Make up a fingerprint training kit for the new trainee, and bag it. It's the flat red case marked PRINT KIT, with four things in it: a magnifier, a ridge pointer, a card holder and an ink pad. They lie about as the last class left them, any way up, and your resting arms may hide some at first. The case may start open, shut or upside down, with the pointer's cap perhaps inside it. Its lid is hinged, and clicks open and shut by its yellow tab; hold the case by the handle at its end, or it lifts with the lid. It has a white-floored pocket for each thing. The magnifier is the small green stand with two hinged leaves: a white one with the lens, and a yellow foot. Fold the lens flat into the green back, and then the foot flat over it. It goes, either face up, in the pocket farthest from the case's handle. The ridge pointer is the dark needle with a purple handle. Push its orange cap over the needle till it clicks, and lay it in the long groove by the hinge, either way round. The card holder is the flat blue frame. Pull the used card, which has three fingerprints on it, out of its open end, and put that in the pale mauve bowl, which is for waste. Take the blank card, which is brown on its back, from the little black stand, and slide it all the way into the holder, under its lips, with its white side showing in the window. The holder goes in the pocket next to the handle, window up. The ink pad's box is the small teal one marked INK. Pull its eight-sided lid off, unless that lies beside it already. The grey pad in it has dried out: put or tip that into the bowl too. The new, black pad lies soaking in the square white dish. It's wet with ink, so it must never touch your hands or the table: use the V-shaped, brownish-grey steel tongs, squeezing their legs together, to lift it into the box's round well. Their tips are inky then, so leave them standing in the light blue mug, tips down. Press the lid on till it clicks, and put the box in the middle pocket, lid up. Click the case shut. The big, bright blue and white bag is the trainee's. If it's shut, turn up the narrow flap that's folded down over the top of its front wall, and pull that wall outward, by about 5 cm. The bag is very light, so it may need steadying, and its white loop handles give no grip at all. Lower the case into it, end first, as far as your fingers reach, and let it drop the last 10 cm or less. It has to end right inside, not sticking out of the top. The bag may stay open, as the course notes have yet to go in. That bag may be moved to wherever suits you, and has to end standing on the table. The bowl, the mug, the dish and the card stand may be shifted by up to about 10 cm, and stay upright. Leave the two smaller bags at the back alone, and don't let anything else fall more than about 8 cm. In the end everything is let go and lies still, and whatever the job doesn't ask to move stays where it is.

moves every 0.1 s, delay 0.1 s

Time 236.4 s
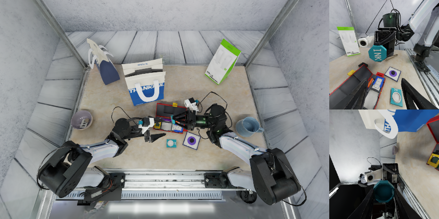C565 R508661313401505509505600500039 L498670308598506517517499402066

L501473509504495491500
L501479508503496494500
L501482507503497495500
L501483506503497496500
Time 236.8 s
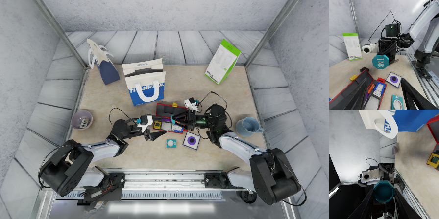C565 R508661313401505509505600500039 L498666309598500519519498402066

L501485505503497496500
L501491503502498498500
L500494501
L500495501
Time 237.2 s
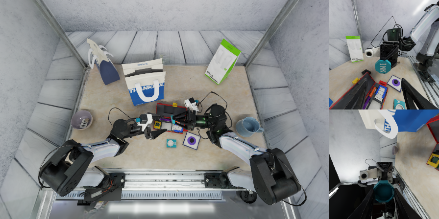C565 R508661313401505509505600500039 L499663310598496522522499402066

L499497500
L500498499
hold
hold
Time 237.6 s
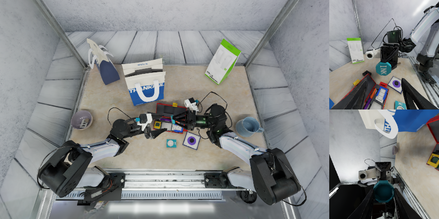C565 R508661313401505509505600500039 L499661311597495522522500402066

L500502500
L500503500
L500502500
hold
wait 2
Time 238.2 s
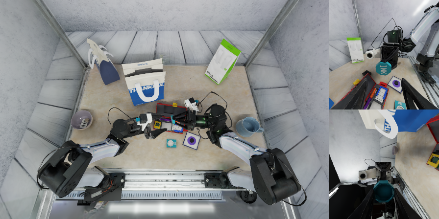C565 R508661313401505509505600500039 L499662311597496522522499402066

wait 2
L505501502
L509501504
L513502505
L514506506499498501500
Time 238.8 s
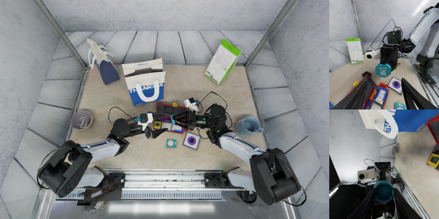C565 R508661313401505509505600500039 L500661311598495521521500402066

L513507506
L512506507
L511506508
L510508507
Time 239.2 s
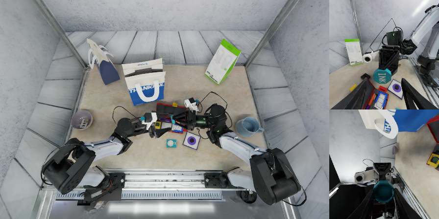C565 R508661313401505509505600500039 L504660311598495521521500402066

L508508506
L508509505
L508508506
L508508505
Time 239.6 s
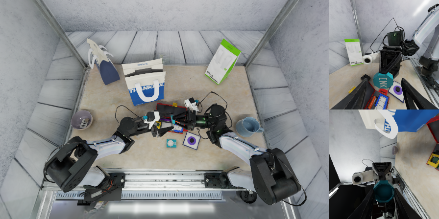C565 R508661313401505509505600500039 L507660312597495522522500402066

L505508504
L503509503
L502509503
L502509503
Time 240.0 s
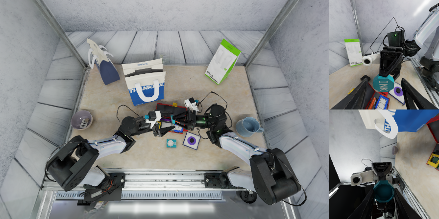C565 R508661313401505509505600500039 L508660313597495522522500403066

L502509502
L502508502
L501504501
hold
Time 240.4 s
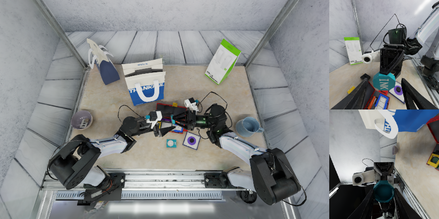C565 R508661313401505509505600500039 L509662313597496523523499403066

hold
L500499500500500500460
L500499500500501500460
L500499500500501500460
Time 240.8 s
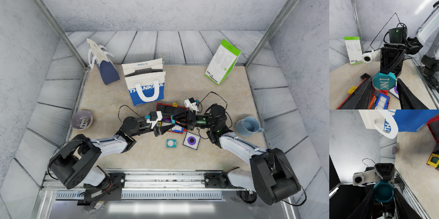C565 R508661313401505509505600500039 L509662313597497523523499403044

L500499499500501500461
L500499500500500500461
L500499500500500500461
hold
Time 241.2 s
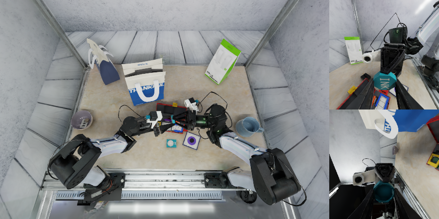C565 R508661313401505509505600500039 L509662313597497523523499403040

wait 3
R499500500500500500519
R499500500500500500519
R500500500500501500518
hold
hold
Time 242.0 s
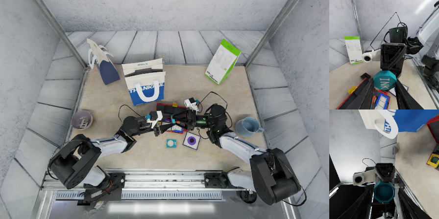C565 R508661313401505510505600500057 L509662314597497523523499403040

hold
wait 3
R509501499
R517501498
R524501497
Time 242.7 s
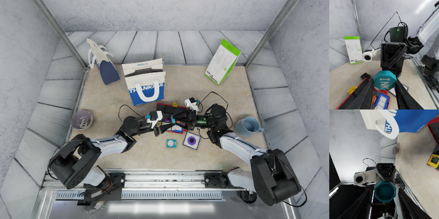C565 R509660313401505511505600501057 L509662314597497523523499403040

R526502495
R517505492498496499500 L490505497500501505490
R508506491498495499500 L480510495500502510490
R514515491505502494500 L472518491498504516490
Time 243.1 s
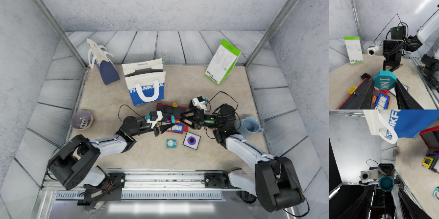C565 R516659314401504514504600502057 L508661313597498523523500403040

R527523492512511489500 L467530491495504521490
R537528492518517483500 L467541488492505525490
R541533495521519479500 L466547485490506526490
R541538497519518475500 L466548483489507527490
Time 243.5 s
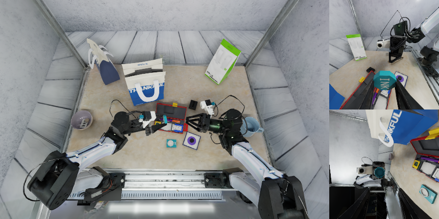C565 R523661312403508524512599512057 L499661313597508523523507403040

R542544496517517472500 L466545483490507526490
R542546494514514468500 L466539483491507525490
R543546492513512466500 L465537481491507524490
R544547491510508463500 L464535479491508524490
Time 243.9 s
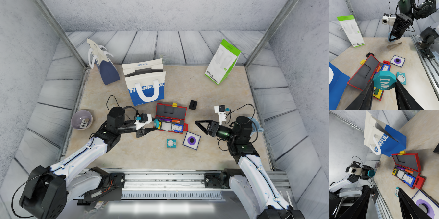C565 R538669312417525550543585531057 L487671311592535520519508402040

R544545490508505462500 L463534478491508523490
R544543488505500460500 L463532478491508523490
R544536488505497459500 L462532477491507523490
R545532488503492459500 L462531478491506524490
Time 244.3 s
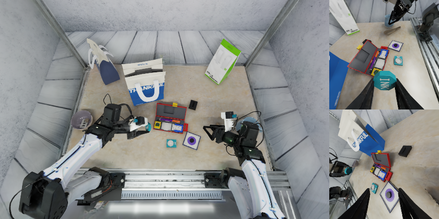C565 R553681310436547561574560531057 L477677309583554515513509401040

R545532487500488459500 L461532478490505524490
R545533486495483461500 L461532479490505524490
R544532485493480462500 L460532479490505524490
R543528485492477466500 L460530480490505524490
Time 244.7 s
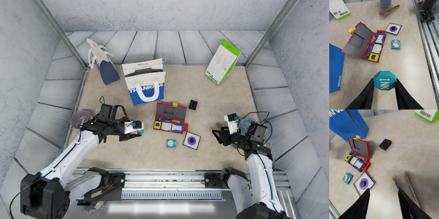C565 R569690309456569558589527536057 L466684306569571512507509401040

R541525484491474469500 L459529480490505524490
R538520484490473474500 L459527480490505523490
R536517484488472477500 L459527480490504523490
R522512486490479485500 L470520482491503517490
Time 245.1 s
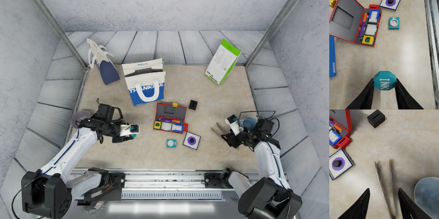C565 R583698306470585543585504552057 L455691304552585508502508400040

R509506487493485492500 L482513485492502511490
R499502489495491498500 L490508487492502505490
R496501491496495501500 L494506488492501503490
R496500493496497503500 L496505489492500502490
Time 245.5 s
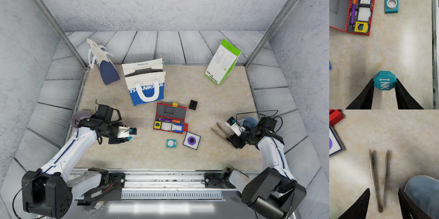C565 R589700305476590536577495563057 L450693303543590506499508400040

R495499493496498503500 L497504490493499501490
R496499495497499504500 L498503491494499500490
R496500496497500503500 L499502494496499500490
R497500497498500503500 L500502496
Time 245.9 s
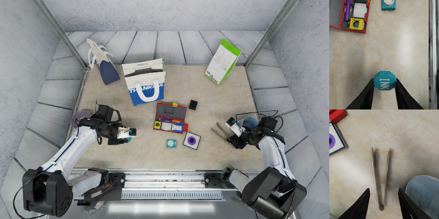C565 R588700303474591534576497565057 L449694301542591502499503400040

R497500499 L501501498
R498499501
R498499502
R499499502
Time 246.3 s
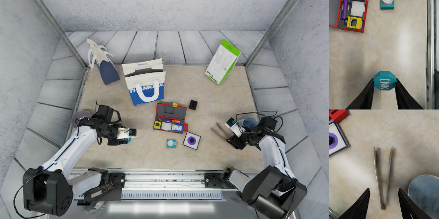C565 R588700302473591532576500565057 L449695300541591501499501400040

R499499502
hold
hold
hold
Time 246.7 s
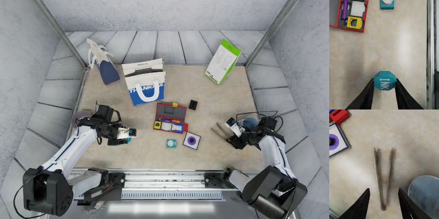C565 R588700303472590532576500565057 L449695300541591501499501400040

R499506502
R497513503
R495518503
R492523501500499500500
R493519499
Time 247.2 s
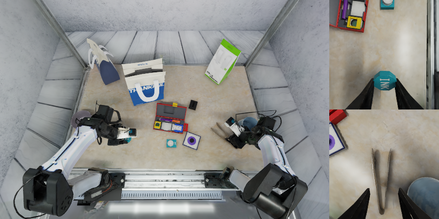C565 R587702304472590533576499565057 L449695300541591501499501400040

R495517500
R496515501
R495514500
R494514498
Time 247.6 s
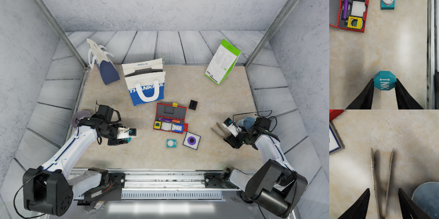C565 R586706305472590533575499566057 L449695300542591501499502400040

R494513498
R495513498
R494514497
R495514497
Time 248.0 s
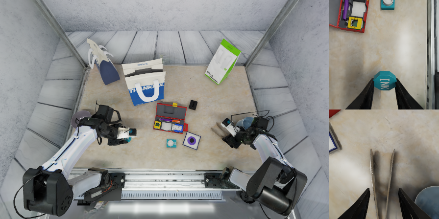C565 R586708306472590534575499566057 L449695300542591501499502400040

R494513497
R496511496
R497509495
R497508494
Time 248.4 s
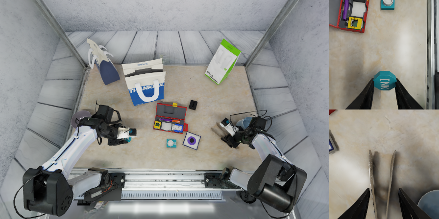C565 R585710307472590534575499566057 L449695300542591501499502400040

R497508493
R496508493497501500500
R496508493497501500500
R497506494
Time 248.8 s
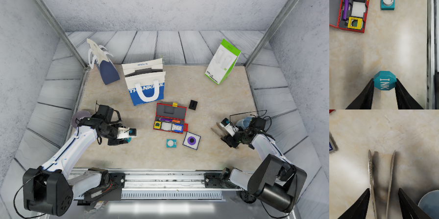C565 R585710307472590534575499566057 L449695300542591501499502400040

R500504496
R502502498
R502501499
hold
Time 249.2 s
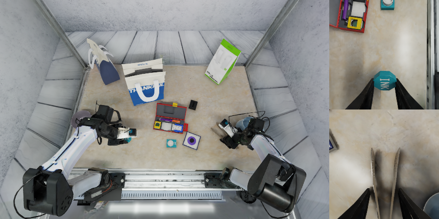C565 R584711306472590532576500565057 L449695300542591501499502400040

R501500500500500500472
R500500500500500500472
R500500500500500500484
hold
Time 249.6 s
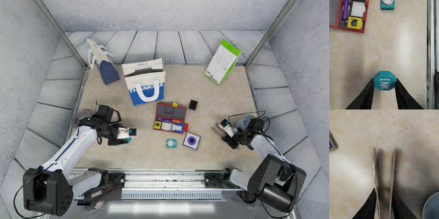C565 R584712305472590532576500565030 L449695300542591501499502400040

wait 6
R500492500
R500483500
R499475500500499499500
R498468502500499498500
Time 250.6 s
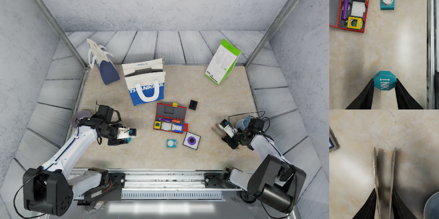C565 R584711305472591531576501565030 L449695300542591501499501400040

R490466500498497495500
R482468495494495492500
R477470490491494490500
R478471487490496489500
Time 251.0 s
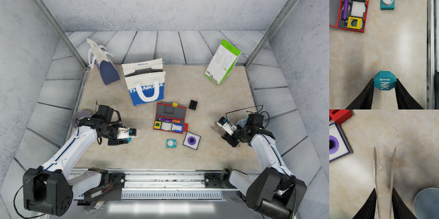C565 R580702305475593528571498570030 L449695300542591501499501400040

R480473486489497488500
R481475486489498488500
R482478487490498487500
R482480487490499487500
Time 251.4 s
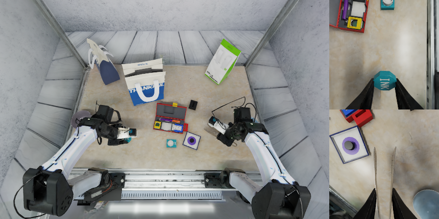C565 R571695302483597516564498577030 L449695300542591501499501400040

R482485487490499486500
R482488488490499486500
R483493488491499486500
R483495489491499486500
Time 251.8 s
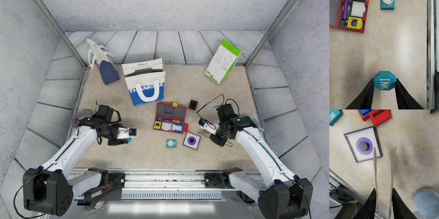C565 R562692298495600505557499582030 L449695300542591501499501400040

R484497491492499487500
R486498493494499489500
R489497495496500490500
R495495497498501493500
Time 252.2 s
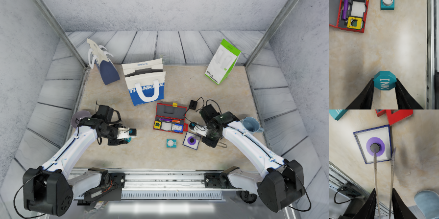C565 R555693295506600495553501585030 L449695300542591501499501400040

R496494499498501494500
R496495500499500495500
R494495499498499495500
R493496499498499495500
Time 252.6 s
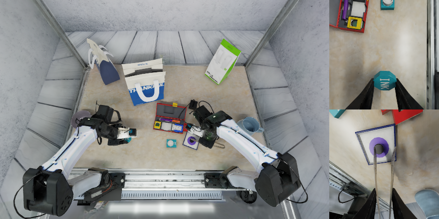C565 R553694294512599492552501585030 L449695300542591501499501400040

R493495499498499495500
R493496498498498495500
R496495499499499496500
R499494500
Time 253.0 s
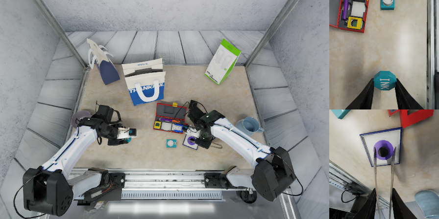C565 R550694293515598489550502586030 L449695300542591501499502400040

R502493501
R501493502
R501493502
R501494501
